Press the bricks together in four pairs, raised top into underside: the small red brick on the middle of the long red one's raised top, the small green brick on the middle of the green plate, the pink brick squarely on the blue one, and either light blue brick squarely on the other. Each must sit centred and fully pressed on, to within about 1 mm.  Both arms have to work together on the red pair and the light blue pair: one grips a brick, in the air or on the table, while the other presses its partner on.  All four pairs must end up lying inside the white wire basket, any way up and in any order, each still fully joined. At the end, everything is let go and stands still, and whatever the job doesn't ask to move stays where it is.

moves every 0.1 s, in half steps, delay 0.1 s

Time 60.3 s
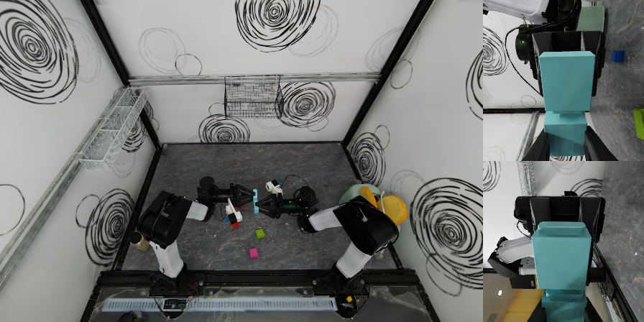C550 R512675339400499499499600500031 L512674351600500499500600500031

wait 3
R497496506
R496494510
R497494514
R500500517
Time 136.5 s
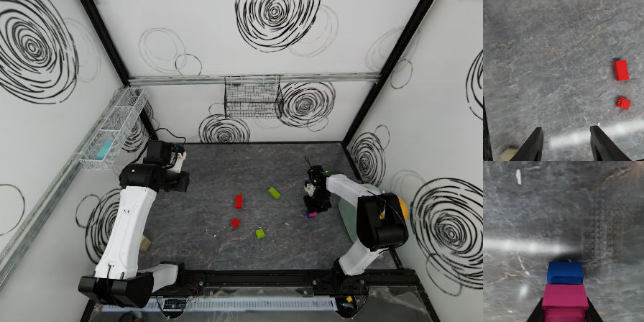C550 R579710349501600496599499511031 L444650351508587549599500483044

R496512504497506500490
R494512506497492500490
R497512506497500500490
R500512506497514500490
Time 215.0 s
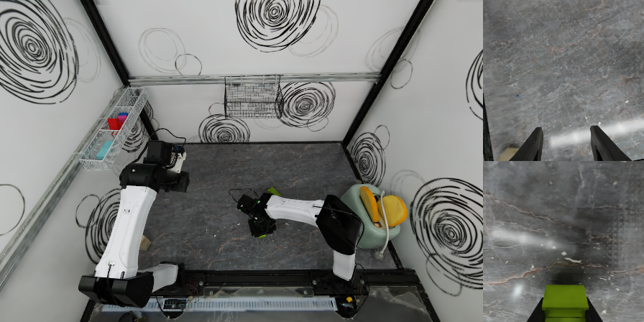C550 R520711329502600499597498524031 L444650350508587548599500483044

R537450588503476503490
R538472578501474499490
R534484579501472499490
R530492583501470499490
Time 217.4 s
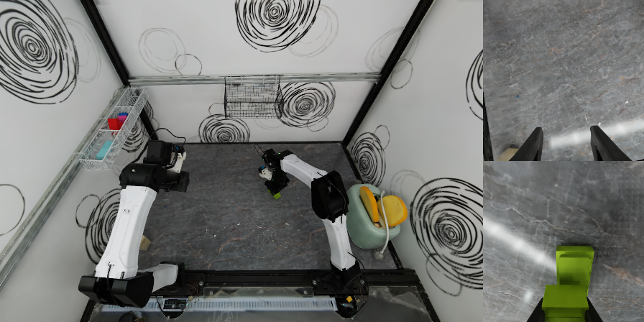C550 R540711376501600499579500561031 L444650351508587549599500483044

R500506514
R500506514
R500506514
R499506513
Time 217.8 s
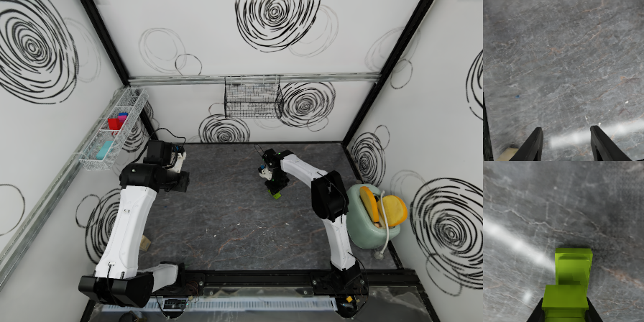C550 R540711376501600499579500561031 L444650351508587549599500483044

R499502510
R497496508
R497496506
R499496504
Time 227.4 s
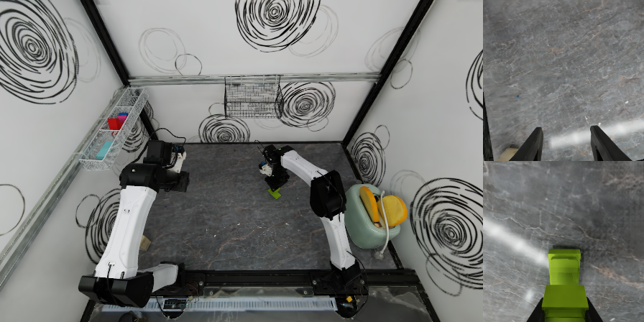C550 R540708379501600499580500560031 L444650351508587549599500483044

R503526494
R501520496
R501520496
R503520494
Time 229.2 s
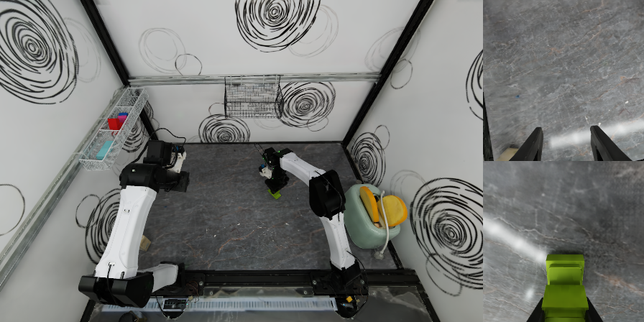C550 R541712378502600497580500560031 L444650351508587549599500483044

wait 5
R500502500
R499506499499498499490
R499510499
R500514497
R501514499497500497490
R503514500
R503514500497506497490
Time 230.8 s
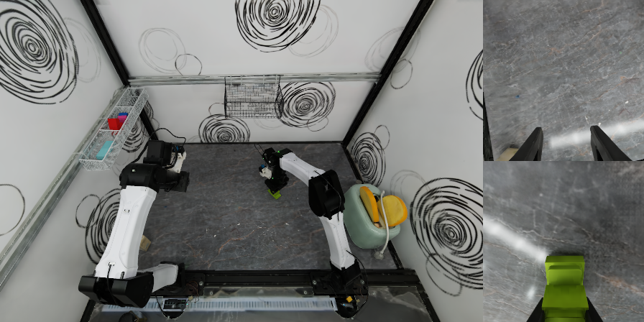C550 R540712378502600496580500560031 L444650351508587549599500483044

R503512503499510499490
R504512504499502499490
R504512504499488499490
R500512503499498499490
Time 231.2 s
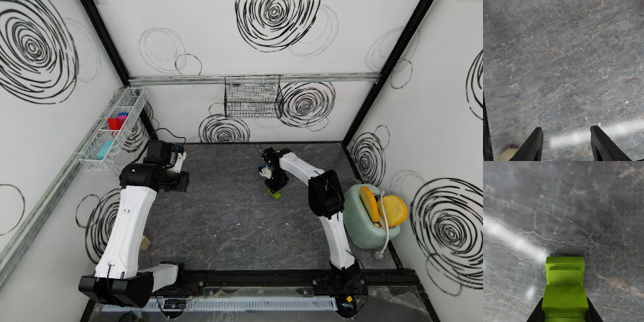C550 R540712378502600496580501560031 L444650351508587549599500483044

R499512501499512499490
R497512500499502499490
R496512499499488499490
R497512500499498499490
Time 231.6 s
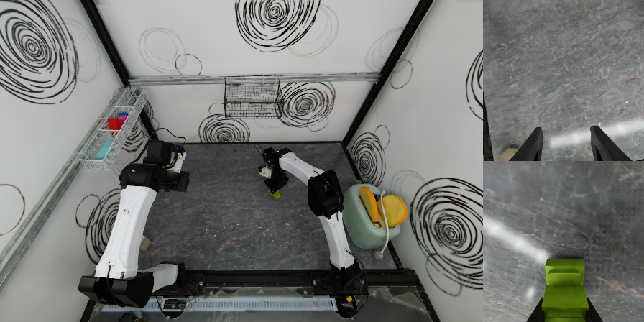C550 R540713378502600496580501560031 L444650351508587549599500483044

R501512504499512499490
R504512504499502499490
R506512506499488499490
R501512504499496499490
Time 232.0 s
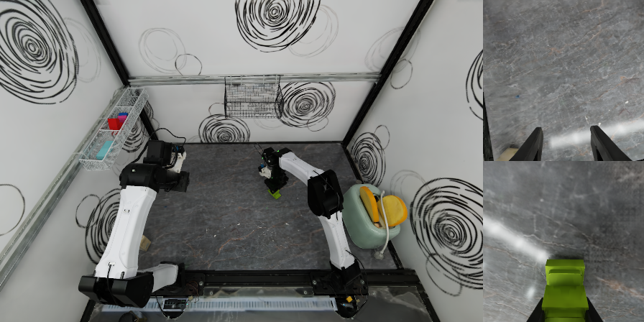C550 R540713379502600496580501561031 L444650351508587549599500483044

R497512503499512499490
R496512501500502497490
R493512501500488497490
R497514503499492499490
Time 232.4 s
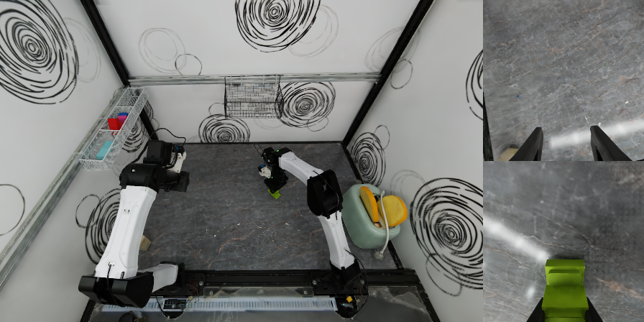C550 R540713379502600496580501560031 L444650351508587549599500483044

R503516503499500499490
R504518501501504499490
R506522500503504500490
R504524496506502500490
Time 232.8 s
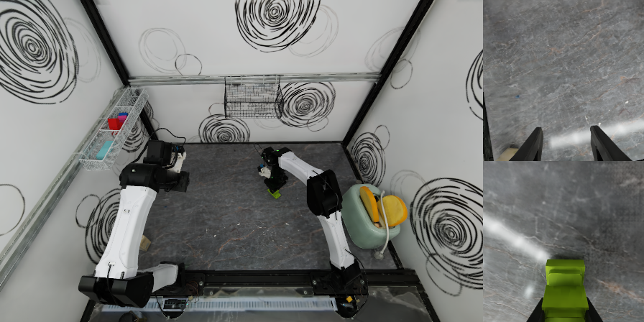C550 R540713379502600495579501561031 L444650351508587549599500483044

R504524493507502501490
R503520494507502501490
R506520494
R506520494
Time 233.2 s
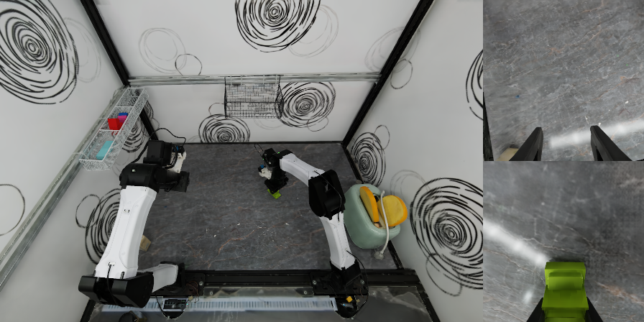C550 R540714379500600499579500561031 L444650351508587549599500483044

R506520494
R506520494
R507520493
R508518492
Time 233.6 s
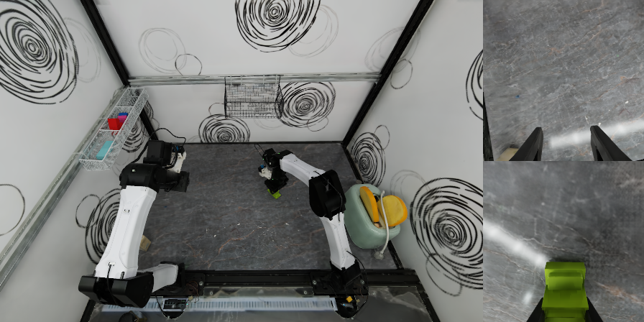C550 R540714379500600500579500561031 L444650351508587549599500483044

R507518493
R507518493
R507518493
R507518493
R506518492
R506518492
R507518493
R508518492
R507494490496502496490
R506472489496502496490
R484444473499514496490
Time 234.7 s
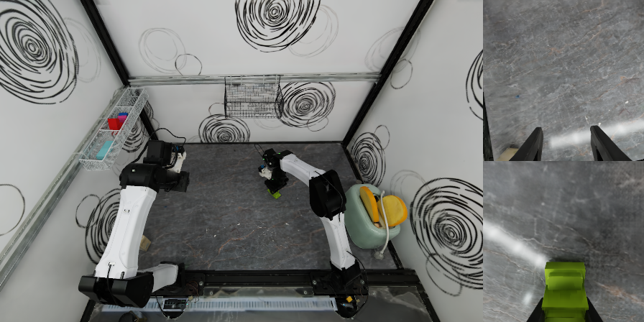C550 R540714378500600499579500561031 L444650351508587549599500483044

R465420456500524497490
R442430442504528499490
R431438434506528500490
R436448436508530503490
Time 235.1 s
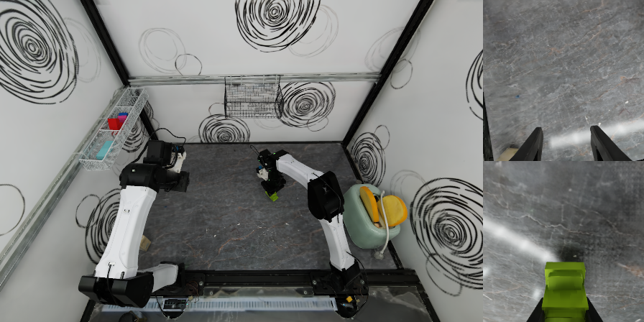C550 R532709371502600497585500553031 L444650351508587549599500483044

R446472441507532501490
R458488449507532501490
R459492465508528503490
R467496479510524504490
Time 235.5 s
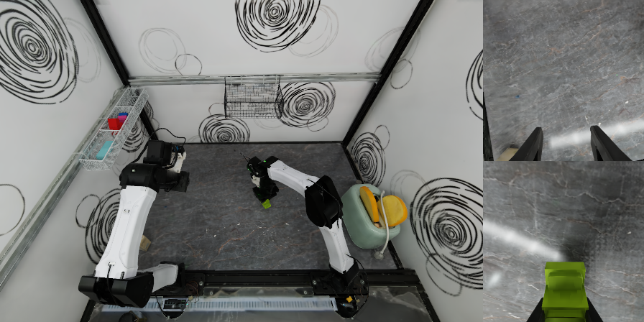C550 R525710361504600496591498542031 L444650351508587549599500483044

R475494492510520507490
R480496497510518507490
R483494500510514507490
R483490500510510507490
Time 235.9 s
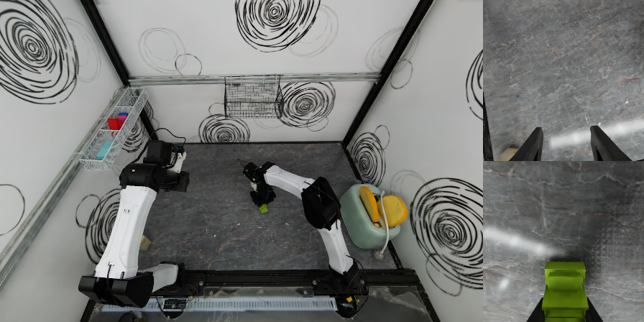C550 R523713359504600497594498534031 L444650351508587549599500483044

R483490500508506506490
R484494499508506506490
R484498499508504506490
R484504496507504504490
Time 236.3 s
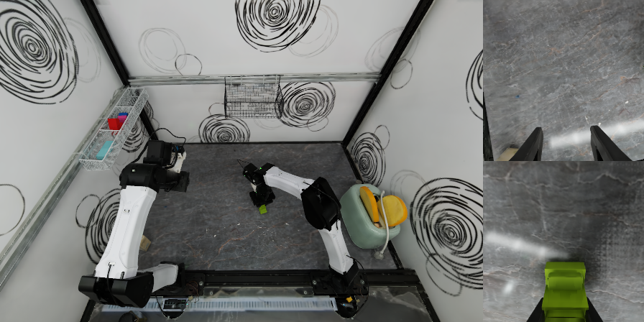C550 R522714359503600498595498530031 L444650351508587549599500483044

R486502497506502503490
R487502496
R489502497
R490502496
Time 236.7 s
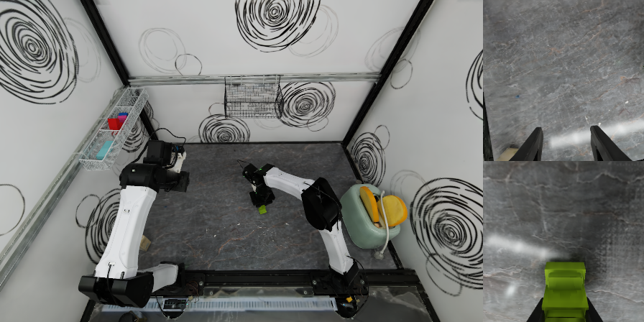C550 R522714359503600499596498529031 L444650351508587549599500483044

R490502496
R490500496
R492500497
R494500497
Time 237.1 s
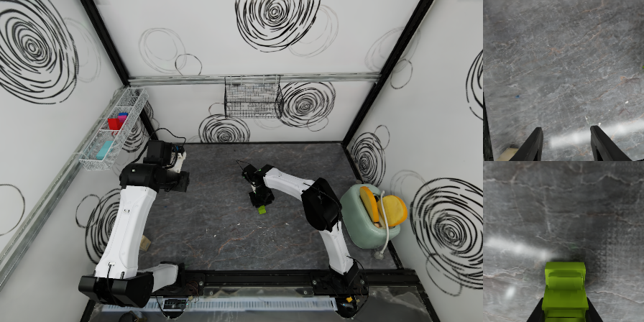C550 R521714359502600501596498529031 L444650351508587549599500483044

hold
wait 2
R499500499499500501520 L518512501496498496500
R499500499499500501520 L537526506492496492500
R500500497499500501518 L558542507486492489500
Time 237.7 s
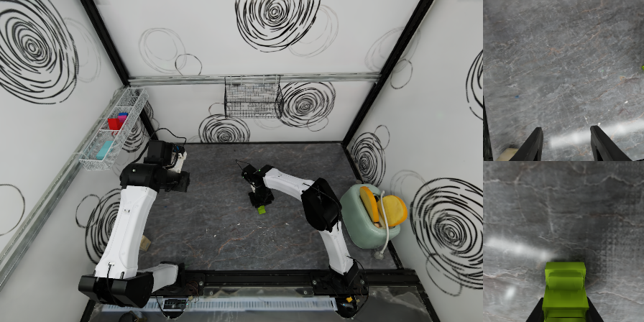C550 R520715358501600501595499530049 L446650350509587549598499482044

R503496503 L565560511480486489500
R507494504 L562564514479484487500
R508478506 L561564516480480489500
R507460504 L562560514482478490500
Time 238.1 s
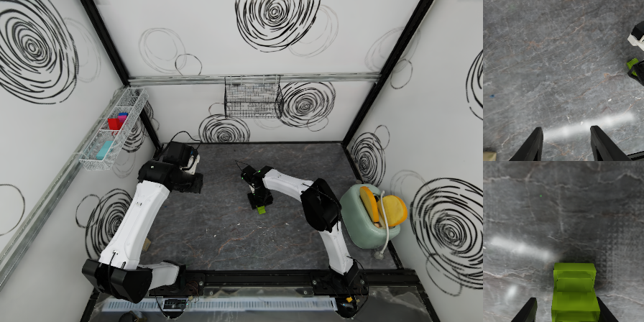C550 R519715358500600500595500530049 L457658351513591540599492485044

R506448506 L561556513482480490500
R513426507506502503500 L562560514480480492500
R524408504507502504500 L562562514480478494500
R530398501508502506500 L559562511479478496500
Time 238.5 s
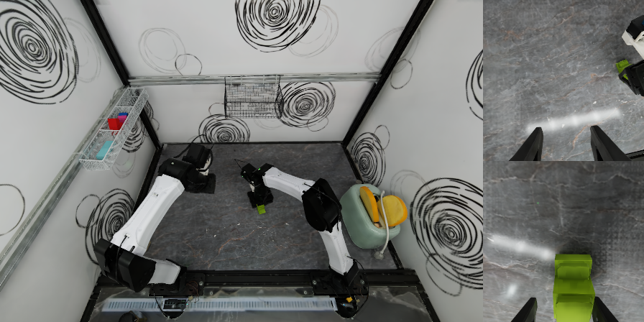C550 R520710357501600499595499530049 L468665353515593533599487492044

R551404503514502511500 L564562510480480497505
R572418504518502516500 L561562510480478497505
R583438501521502516500 L561556510482480499500
R582446506524500516500 L564554513483478500500
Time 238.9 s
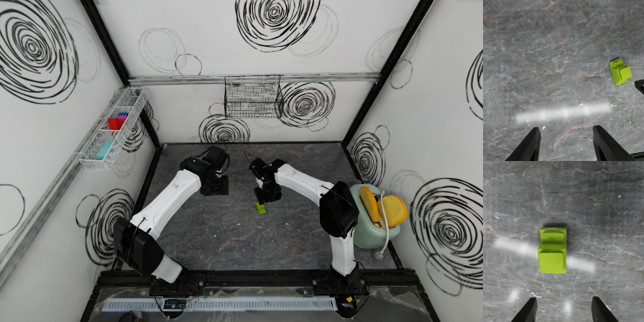C550 R531698355496600505596502527049 L479675353514596523599486499048

R574452511528498517500 L565550514483478500500
R568456514530496518500 L564546516486480500500
R571454514533498516500 L564550513484480501500
R571450517534498514500 L564552510483480503500
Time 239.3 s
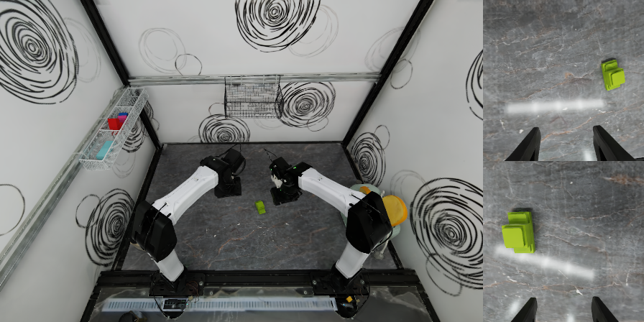C550 R544693354490598515596506526049 L490682355513598517599486507048

R568452514535496513500 L564552507484480504500
R571452514535496510500 L564554507483480506500
R574452514537496508500 L564556504482480507500
R571454514537496506500 L559554503483480508500
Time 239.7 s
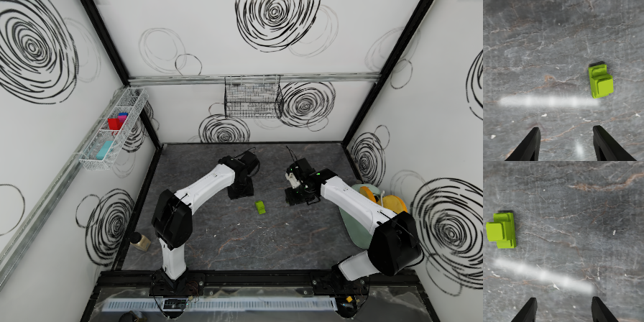C550 R556688353486595529596507525049 L502689357511599512598488514048

R569454513537496503500 L554556497482480510500
R561458513533496501500 L544554493482480513500
R554462514531496500500 L535548493482482513500
R545466514527496499500 L525544489484484513500
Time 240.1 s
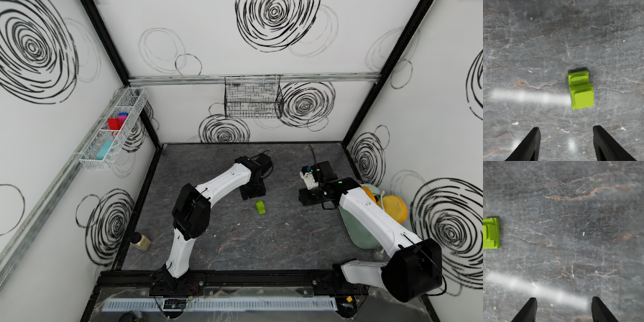C550 R568683353485590542597505525049 L513696360509599508597490521048

R533472513521496499500 L511538486484488513500
R527472513520496500500 L507534484486490511500
R523476511518496499500 L504532487487490513500
R521478510517496500500 L501532487487492513500
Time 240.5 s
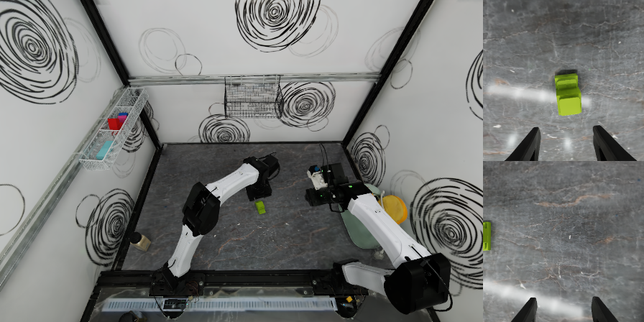C550 R573681353486587547597502525049 L518699360507600506596492525048

R518476510517498500500 L500532486487492513500
R520478511517498500500 L499532484487494513500
R518478510516498499500 L497532486489494511500
R520478511516498499500 L497532486489494511500
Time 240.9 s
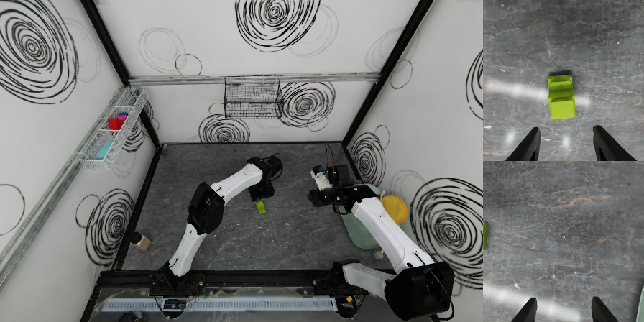C550 R576680352486585550597501525049 L520701360506600505596493527048

R513480513514498500500 L493528484489494511500
R508482511514498500500 L492524486490496510500
R503484511511498500500 L487522484490496510500
R503484511511498500500 L486520486490498510500
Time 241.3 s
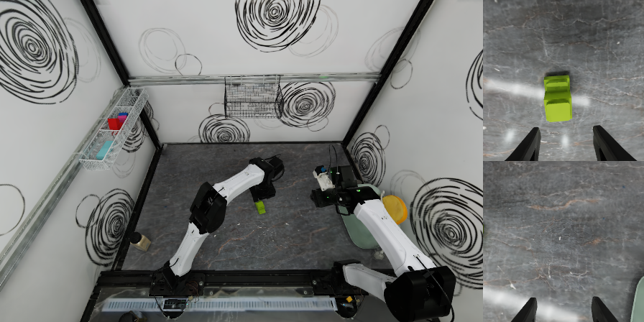C550 R577679352486585551597500526049 L521702360505600504596494528048

R503482511511500500500 L486520486490498510500
R503482511511500500500 L487520484490498510500
R503486508508500500500 L490520487492498508500
R504492507 L492514492494498506500
